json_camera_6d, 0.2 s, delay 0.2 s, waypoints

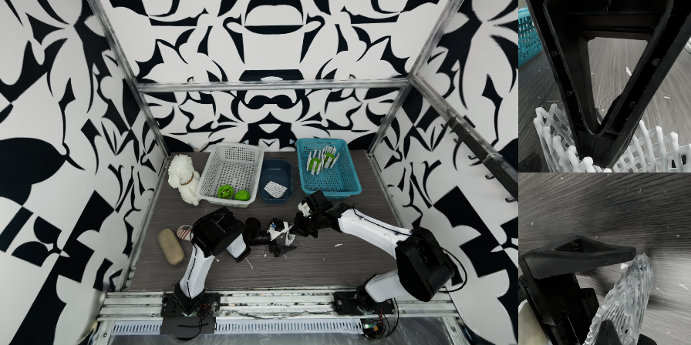R 131 233 868, -57 45 68, 80 49 34, 0. L 127 262 897, 97 1 23, 14 77 -63, 90. Camera 907, 0 -63 -78
{"right": {"position": [0.131, 0.233, 0.868], "rotation": [0.179, -0.743, 0.645, 0.800, 0.492, 0.344], "gripper": 0.000}, "left": {"position": [0.127, 0.262, 0.897], "rotation": [0.187, -0.644, -0.742, 0.140, 0.765, -0.628], "gripper": 0.090}}

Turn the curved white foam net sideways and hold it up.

{"right": {"position": [0.133, 0.240, 0.873], "rotation": [0.180, -0.734, 0.654, 0.804, 0.493, 0.333], "gripper": 0.000}, "left": {"position": [0.087, 0.264, 0.883], "rotation": [0.196, -0.643, -0.740, 0.139, 0.766, -0.628], "gripper": 0.091}}
